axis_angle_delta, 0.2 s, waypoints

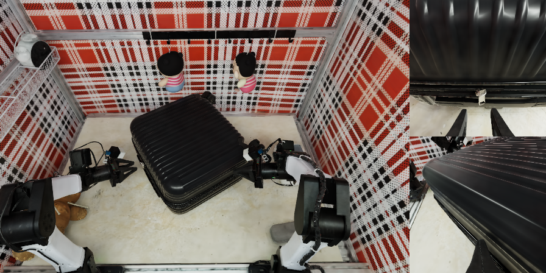R 307 -182 164, 16 94 -30, 97 -20 -10, 0. L 363 217 118, 48 -80 -37, -85 -52 2, 27. Camera -122 -67 885, 64 0 -77, -1 -100 -1

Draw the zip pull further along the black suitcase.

right position: 0.0 0.0 0.0
left position: 0.4 0.0 -0.2; rotation: 0.74 -0.53 0.41 1.0; gripper: 2.7
